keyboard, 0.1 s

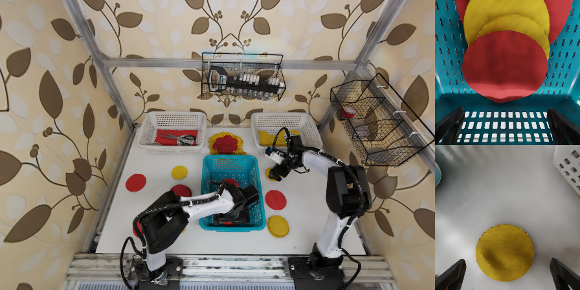R 294 860 516, -29 92 25, 66 0 75, 93. L 59 850 271, 2 100 3, 100 -2 1, 93. Camera 900, 0 79 62, 100 0 0

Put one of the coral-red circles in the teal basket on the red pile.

-
